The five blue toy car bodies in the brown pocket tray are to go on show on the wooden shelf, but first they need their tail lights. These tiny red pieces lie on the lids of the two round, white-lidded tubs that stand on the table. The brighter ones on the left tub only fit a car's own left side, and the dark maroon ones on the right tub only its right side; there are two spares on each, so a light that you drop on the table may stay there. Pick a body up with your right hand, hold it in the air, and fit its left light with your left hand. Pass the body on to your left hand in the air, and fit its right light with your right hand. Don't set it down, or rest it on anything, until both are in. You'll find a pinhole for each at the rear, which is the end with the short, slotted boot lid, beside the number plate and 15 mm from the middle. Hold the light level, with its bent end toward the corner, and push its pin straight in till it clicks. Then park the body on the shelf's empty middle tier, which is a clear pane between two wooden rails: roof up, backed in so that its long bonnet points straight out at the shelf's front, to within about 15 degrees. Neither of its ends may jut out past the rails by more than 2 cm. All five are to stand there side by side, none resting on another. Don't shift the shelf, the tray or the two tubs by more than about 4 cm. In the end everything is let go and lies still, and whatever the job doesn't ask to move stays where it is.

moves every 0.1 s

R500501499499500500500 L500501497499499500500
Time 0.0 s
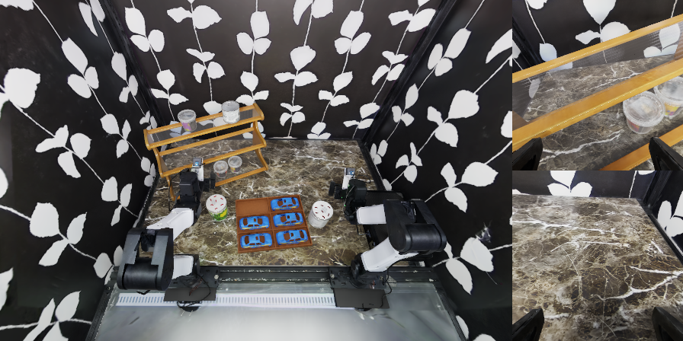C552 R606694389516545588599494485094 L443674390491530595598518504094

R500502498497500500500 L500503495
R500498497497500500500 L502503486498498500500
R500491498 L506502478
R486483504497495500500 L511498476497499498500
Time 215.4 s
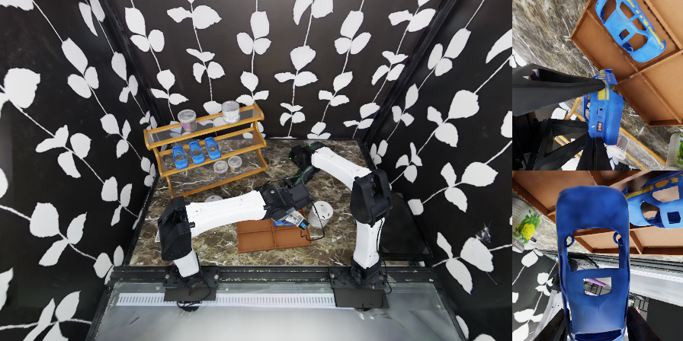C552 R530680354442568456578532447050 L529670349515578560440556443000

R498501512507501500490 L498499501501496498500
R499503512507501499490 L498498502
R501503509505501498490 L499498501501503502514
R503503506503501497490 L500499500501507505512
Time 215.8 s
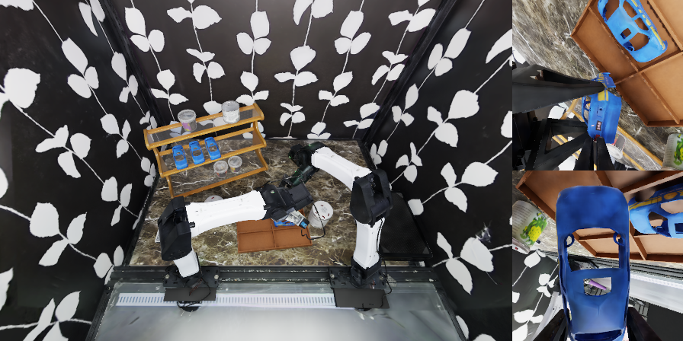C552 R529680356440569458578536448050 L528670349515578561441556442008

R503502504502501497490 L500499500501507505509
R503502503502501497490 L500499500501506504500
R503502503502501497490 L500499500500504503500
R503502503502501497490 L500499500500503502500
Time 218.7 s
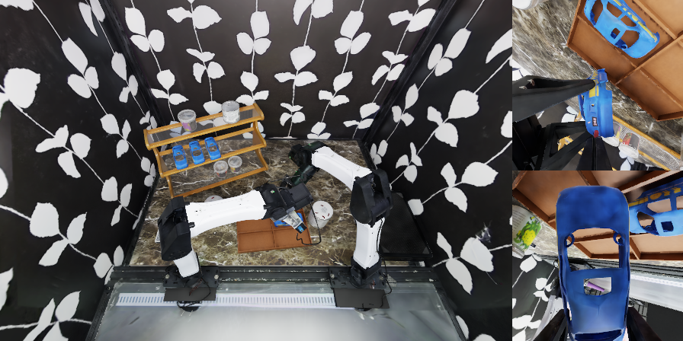C552 R531680355444571458579531447050 L529670348516579559428550452000

R500493490496498502490 L501505499
R499493491497498503490 L501505499
R498494493498499503490 L500505499
R498495495499499503490 L500505499
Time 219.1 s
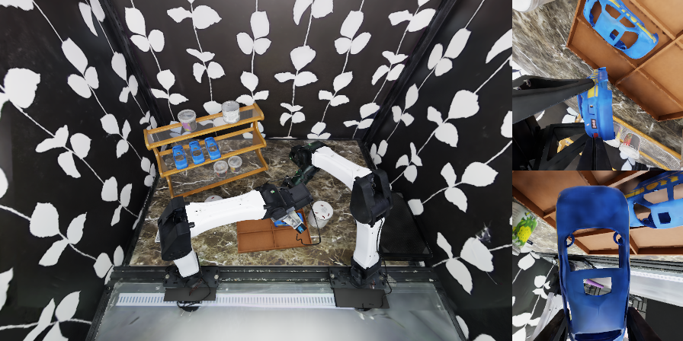C552 R531680353444570455580530447050 L529670348517580558428550452000

R496494498500499504490 L498504502499492496500
R494493500501500505490 L497502504499483490500
R494493500501500505490 L497502504500484491500
R495494500501500505490 L498502502500488494500
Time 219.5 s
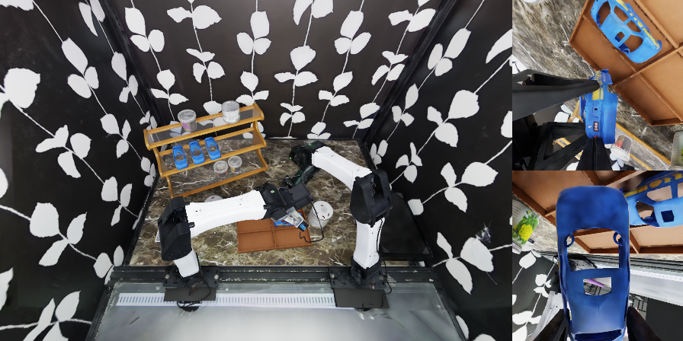C552 R531679353443569455579531447050 L529670348516579559436554445000

R495494500501500504490 L498502502501493497500
R496495500501500504490 L497502503501495499500
R496495500502500504490 L497502503501496500500
R496495500502500504490 L497502503502497501500
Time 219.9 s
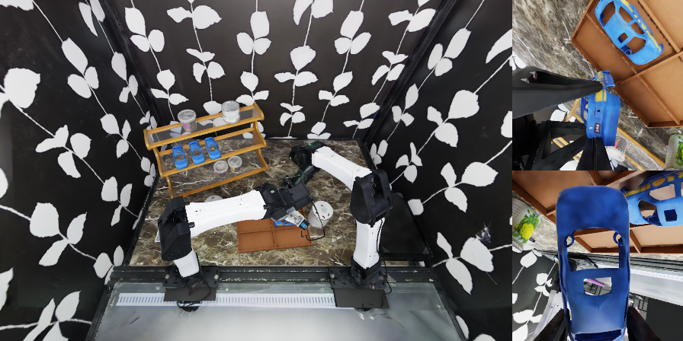C552 R530679354442569456579532447050 L529670349516579559440555442000

R497498504504500503490 L498501503502496499500
R498502507505500501490 L498501503501495498500
R499505508504500500490 L498501502501496498500
R499507508504501499490 L499501501
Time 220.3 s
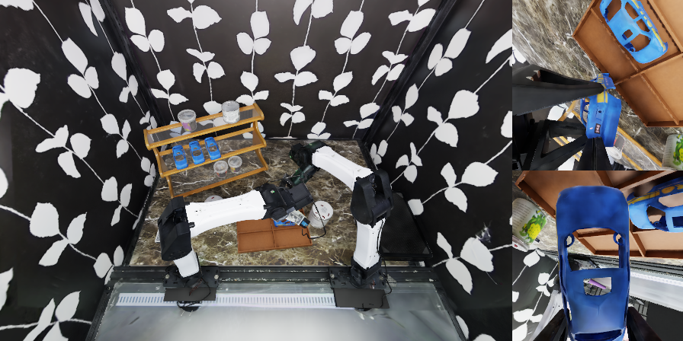C552 R529678355441569458578536448050 L529669349515578561443557441000

R501507506503501498490 L500501499501503503514
R503507503501500497490 L500502499501508506512
R504507501500500496490 L500502499500508506509
R504507500500500496490 L500502499500506505500
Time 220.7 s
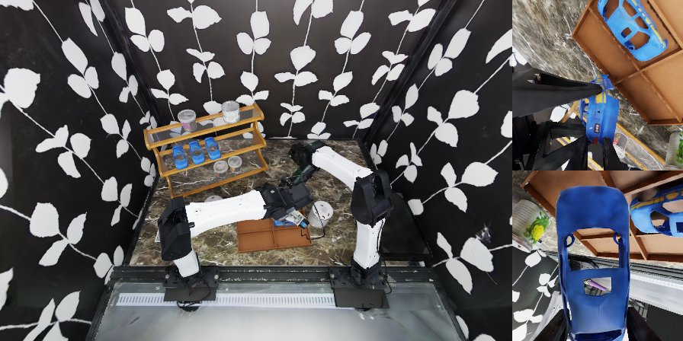C552 R529679356440569459577537449050 L528669349515578561440556443013

R504507500500500496490 L500502499500504503500
R504507500500500496490 L500502499500503502500
R504507500500500496490 L500502499500503502500
R504507500500500496490 L500502499500503502500
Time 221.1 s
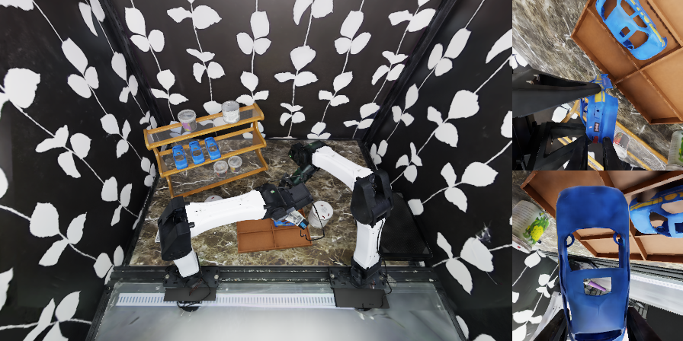C552 R529679356441570460578537449050 L528669349515578561438555444013

R504506500500500497490 L500502499
R503505500 L500502499
R502504499 L500502499
R501504499 L500502499
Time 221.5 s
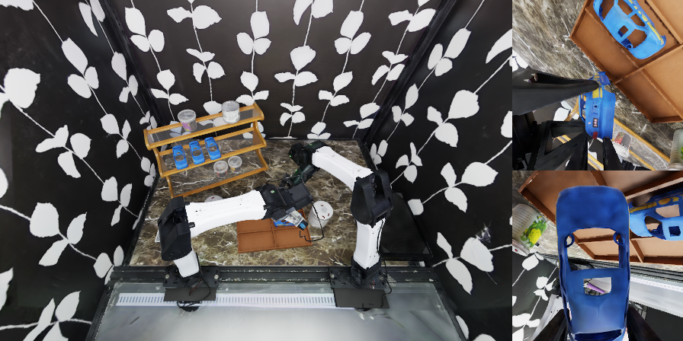C552 R530680356442571460579535449050 L528670349515578561436555445013

R501503499
hold
hold
hold
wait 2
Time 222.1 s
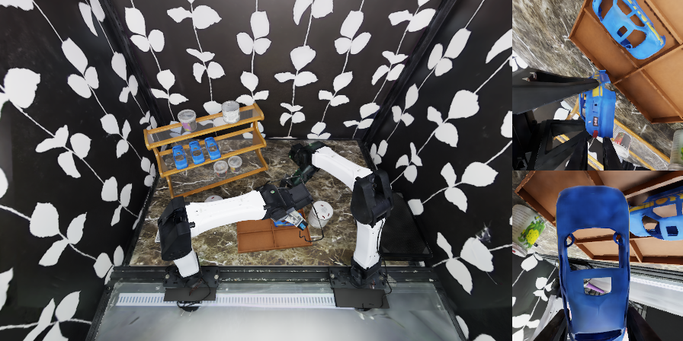C552 R530680356443571460579535449050 L528670349515578561436555445013

R501502500499501499490 L502501498499505503488
R502503500498501497490 L503501497499510506488
R502503499498501497490 L503501497499510505500
R501502500 L502501498500507504500
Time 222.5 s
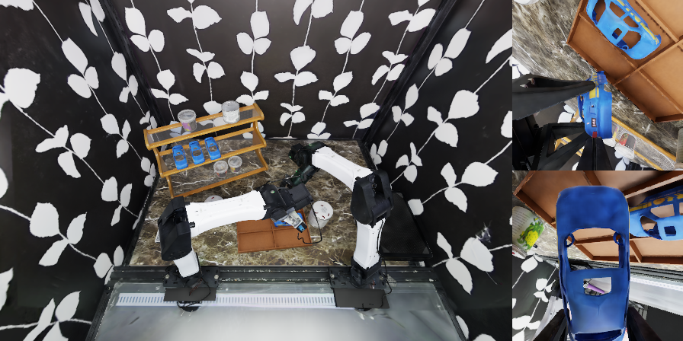C552 R530680356443572460579534448050 L529671348516579559431552449000

R501500497498500499490 L502501499500505502500
R501498494496500499490 L502501499500504502500
R501496492495499500490 L501501499499503502500
R501494489494499500490 L501501499
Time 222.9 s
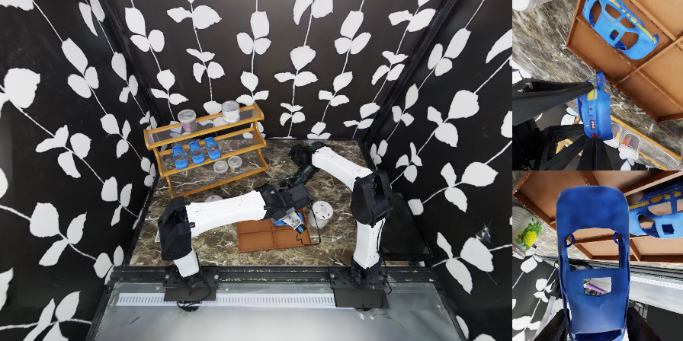C552 R531680355444572459579532448050 L529671348517579558428550452000

R500493489494499501490 L501502499
R499493491495499502490
R498493492496499502490
R498494494497499502490
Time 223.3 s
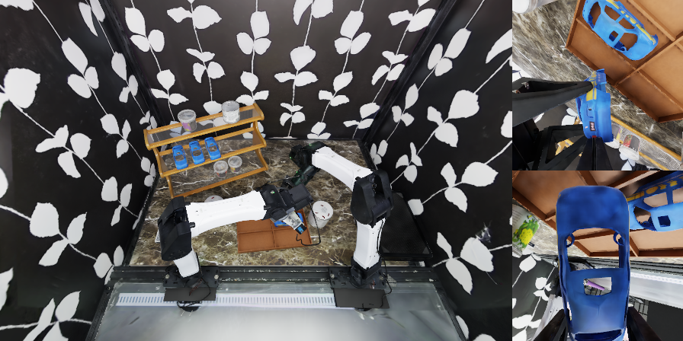C552 R531680354444571457579530447050 L529671348517580558428550452000

R496493497498499504490 L499500501499492496500
R494492499500500505490 L497499503499483490500
R494493499500500505490 L497499503499484491500
R495493499500500505490 L497499503500488494500
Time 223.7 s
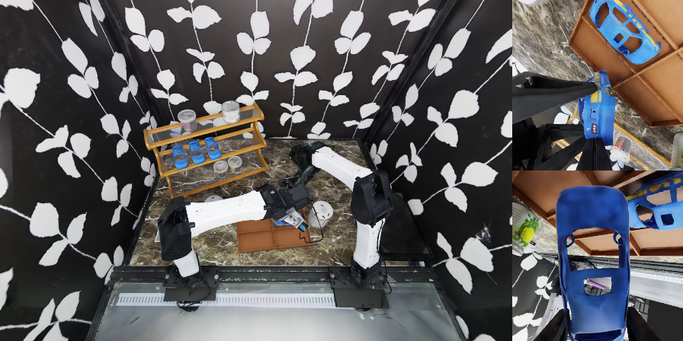C552 R531680354443570457579531446050 L529671348517579558436554445000

R495493499500500504490 L497499503501493497500
R496494498500499503490 L497499504501495499500
R497494499500499503490 L497499504501496500500
R497494499500499503490 L497499503501497500500
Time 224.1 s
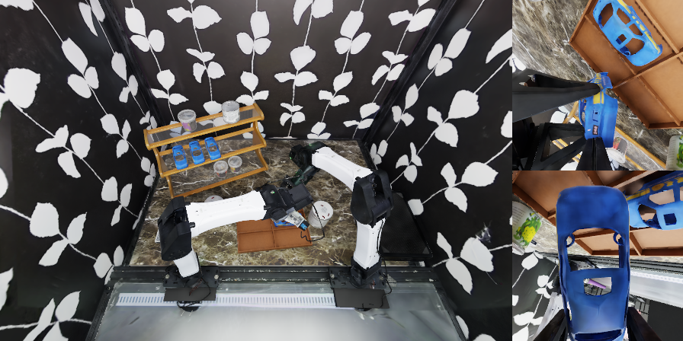C552 R530679354442569457578532446050 L529671348516579559439555443000

R497497503502500502490 L498498503502496499500
R497501507504500501490 L498497503502495498500
R497502509505500501490 L498496503502496498500
R498504511505501500490 L498497502501497499500
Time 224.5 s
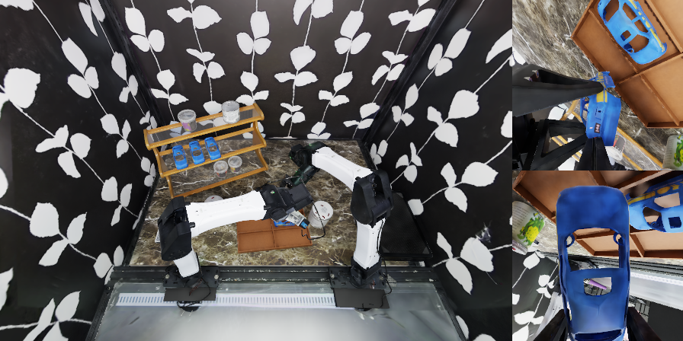C552 R530679355441569458578534447049 L529670349515578561442557441000

R500504508504500499490 L499498500501503502514
R501504505502500498490 L500499499500508505512
R502504503 L501499499500508505509
R502504503 L501498498500506504500
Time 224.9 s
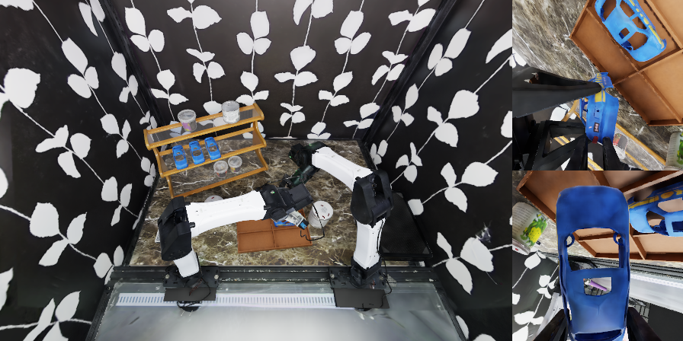C552 R529680356441569459578535447049 L528670349515578561439556443013

R502503503 L501498498500504502500
R502504503 L501498499500503501500
R502504503 L502498499500503501500
R502503503 L502498499
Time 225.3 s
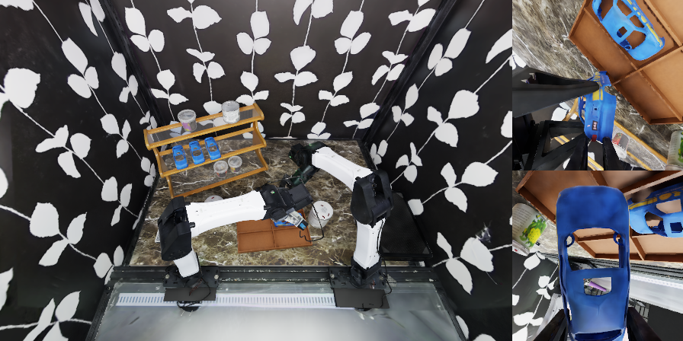C552 R530680356441570459578534448049 L528670349515578560437555444013

R501503503 L502498499
R501502503 L502498499
R500501502 L502498499
R500501502 L502498499
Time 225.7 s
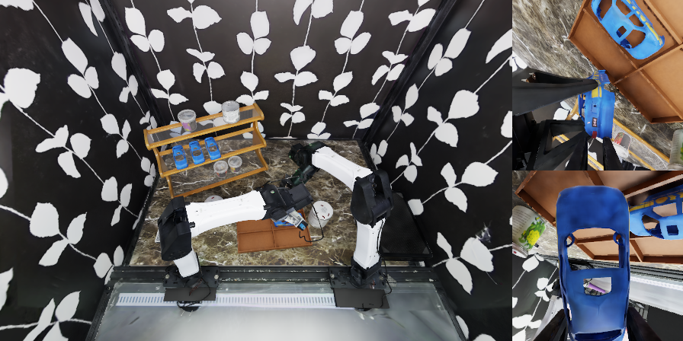C552 R530680356442571460578534448049 L528670349515578561436554445013

hold
hold
hold
hold
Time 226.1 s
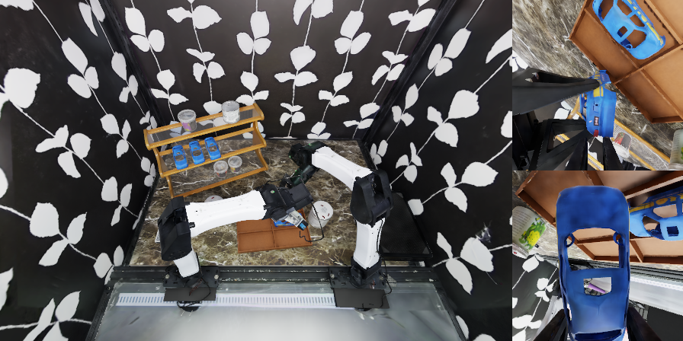C552 R530680356442571460578534448049 L528670349515578561436554445013

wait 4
L497499498499499500500
L495498497499499501500
L493493491499499502500
R499500500501499500490 L492486485498498501500
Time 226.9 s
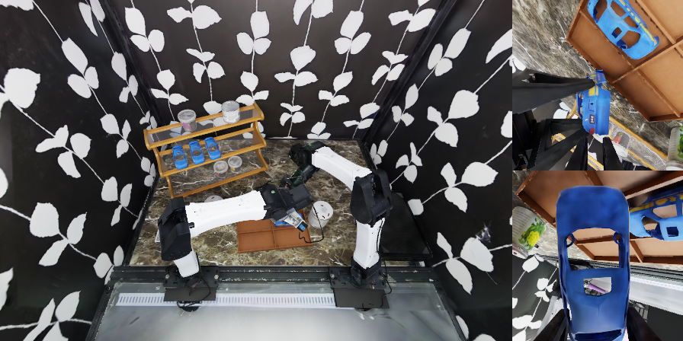C552 R530680356442571460578534448049 L528669347514579559435552445013

R502500503513490504490 L492485482488499495500
R506501505525481507490 L490486481478500488500
R510499506538470510490 L484492487468499482500
R513495504546463511490 L480497494463497477500
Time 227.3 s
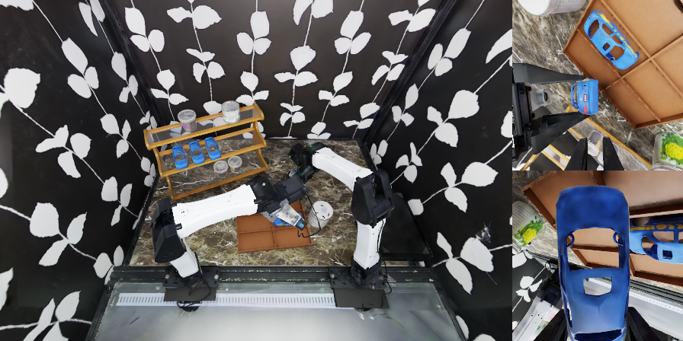C552 R531682358445575464583546469049 L525665344523587543442548434013

R513487502552457511490 L480499498460496473500
R512484501555453511490 L483501496459498469500
R508485498556449509490 L486500493460500465500
R506487496556447507490 L489495493461500462500
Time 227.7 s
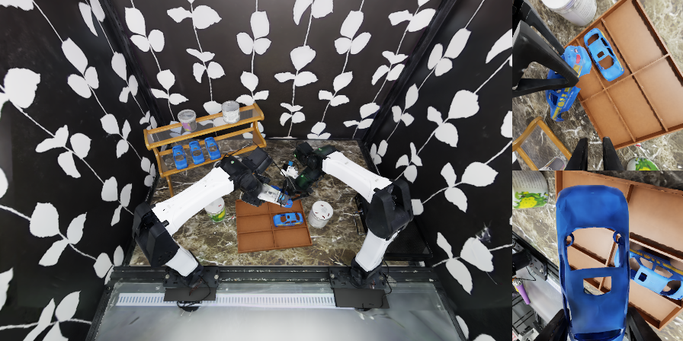C552 R534677357449583480578555529049 L515664349546588514464533413013

R504487497557446505490 L491485493464500456540
R503485500558445504490 L492477494466499452540
R502481501557447502490 L488472501472496450540
R501479502556449501490 L486467511477492449522
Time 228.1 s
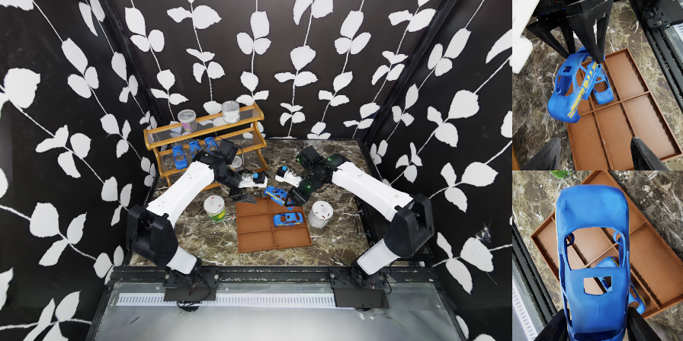C552 R534672353451587497546528584049 L507660354578563497485513402067

R500481499545461501490 L500480512484491459512
R500485498534472501490 L516494510489492470500
R499490500522483501490 L532501500493497480500
R498494503514490501490 L538500497497499486500
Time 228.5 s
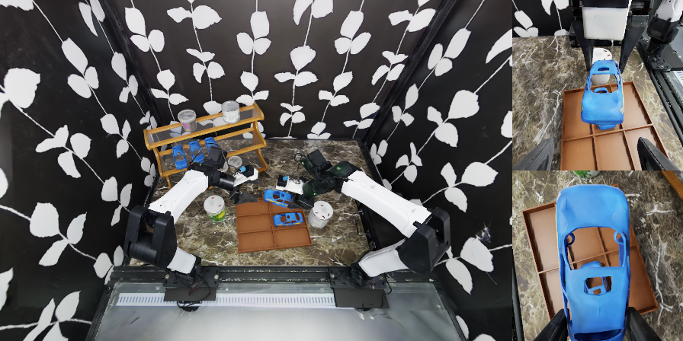C552 R534668350450586508521503598049 L509661356591541498497503400073

R498495503509494501490 L536497496499500490500
R498495502507496502490 L531498494500500492500
R498496502506497502490 L523500496500499494500
R498495502506498502490 L517504497500499496500
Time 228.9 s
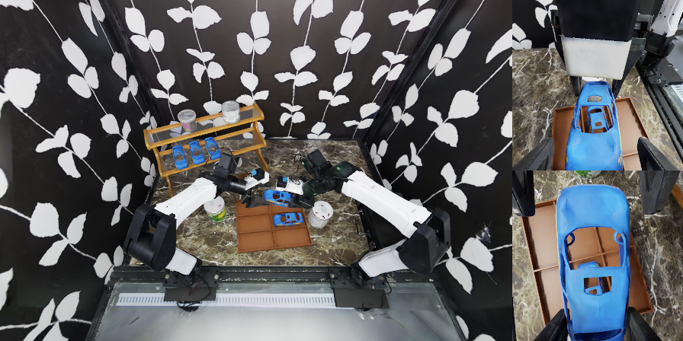C552 R534668351450586510517499598049 L519662353594535495494501400073

R498495501505499502490 L511503500
R498495500503499502490 L507503501
R499497500 L503505501
L500506500
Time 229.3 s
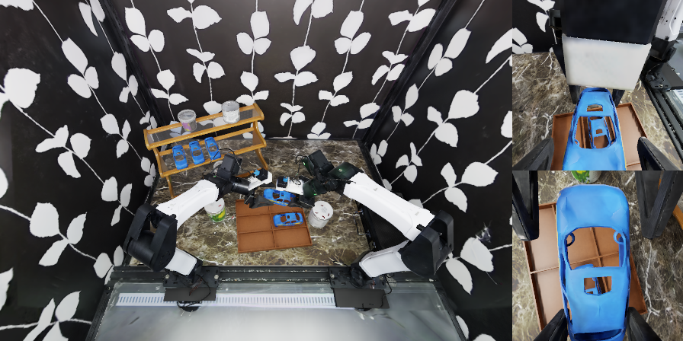C552 R534667351449585512516495599049 L522661353594533496495502400073

L499506500
L499505500
L499506500
L499506499
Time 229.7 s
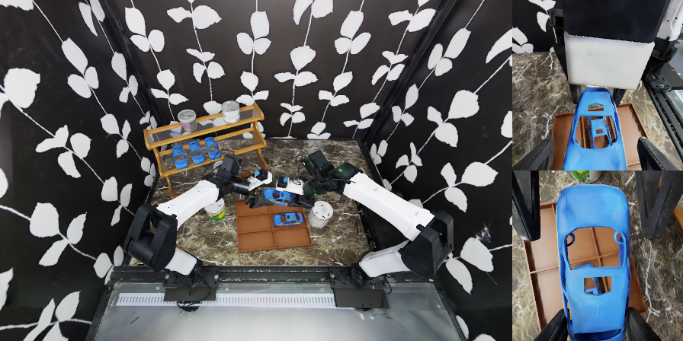C552 R534667351449585512516495599049 L522662353594533496495502400073

L499505500
hold
hold
hold
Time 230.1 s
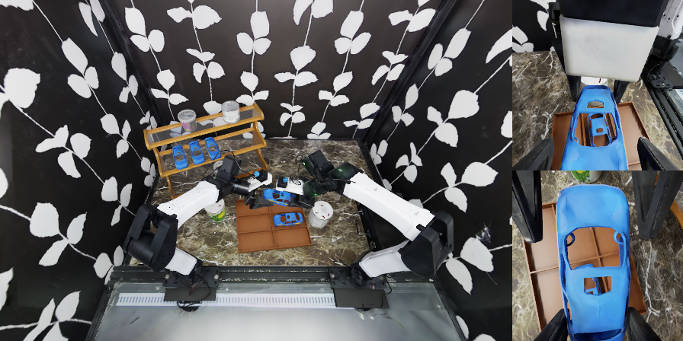C552 R534667351449585512516495599049 L522663353594533497496502400073

hold
hold
L499500500499500501460
L499500500499500501460
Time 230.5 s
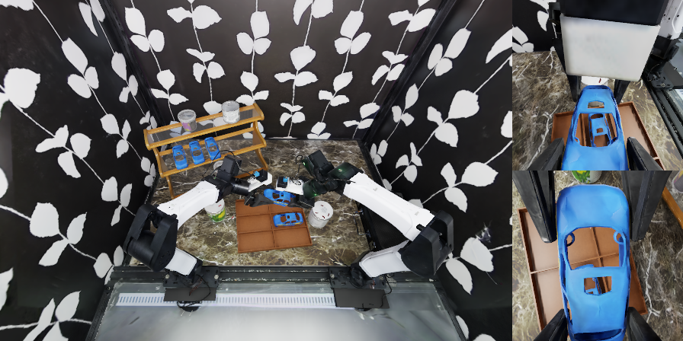C552 R534667351449585512516496599049 L522663353594533497496502400052

L499500500499500501460
L500500499499500500460
L500500499499500500460
L500500499499500500460
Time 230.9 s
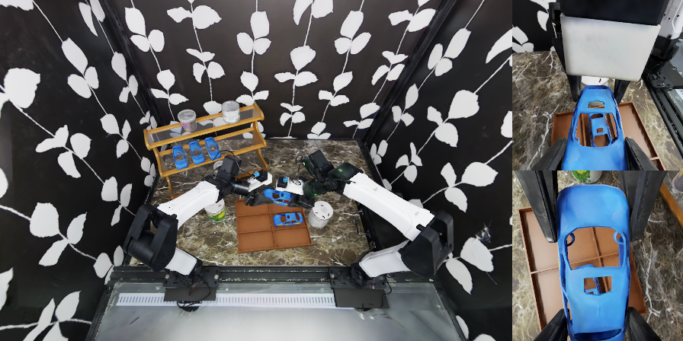C552 R534667351448585512516496599049 L522663353594533497496502400050

R500500500500500500517
R500500500500500500517
R500500500500500500516
hold
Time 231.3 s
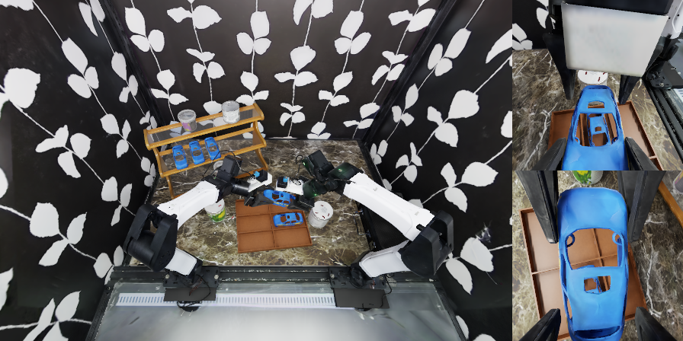C552 R534667351448585512516496599065 L521663353594534497496500400050

L500497501
L500497501
R503500498500500498500 L501498500
R506499496499499498500 L501498500
R513494494498498498500 L501498500
R519489492498498497500 L500498501
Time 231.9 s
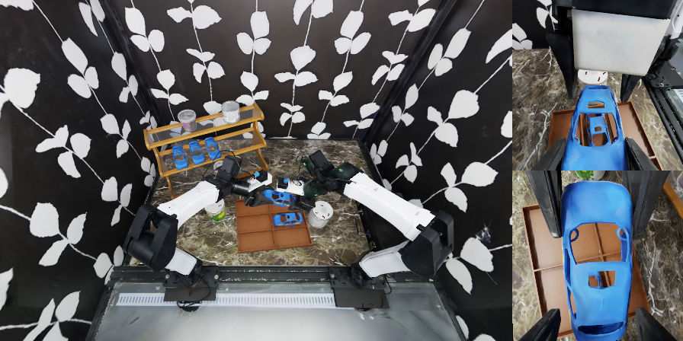C552 R535667350449586510515498599065 L521663353594534497496500400050

R530480493498500495500 L502493500500501497490
R538473495499502494500 L503489500499501495490
R556487508497513483500 L499481491492503487490
R572507519495524471500 L495473482486505479490
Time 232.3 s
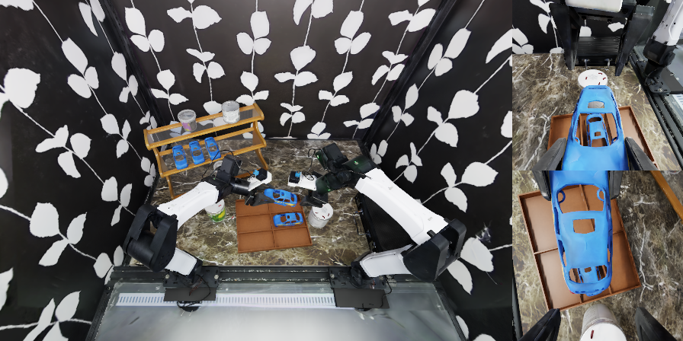C552 R547661352456589514523496597065 L521661352596528496496497400050

R573534520491521459500 L487463477488506475490
R569552516487515452500 L483453478493506474490
R557554506485505454460 L483445488502503477490
R549545498486497459460 L484444495508501481490
